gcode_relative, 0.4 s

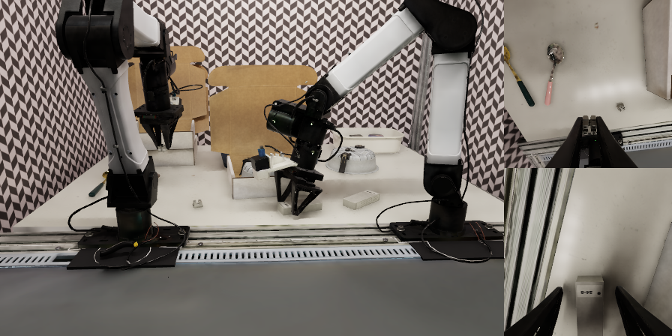R 110 -7 21, -10 29 -95, 96 28 -1, 71. L 226 286 133, 14 -2 -99, -20 -98 -1, 17. Camera -633 101 340, 95 -3 -30, -4 -100 0

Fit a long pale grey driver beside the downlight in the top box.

T1 G91 G1 X0.1 Y0.3 Z-0.3 A0.1 B-0.2 C0.1 S31.6
T2 G91 G1 X0.0 Y0.0 Z0.0 A0.0 B0.0 C0.0 S0.0
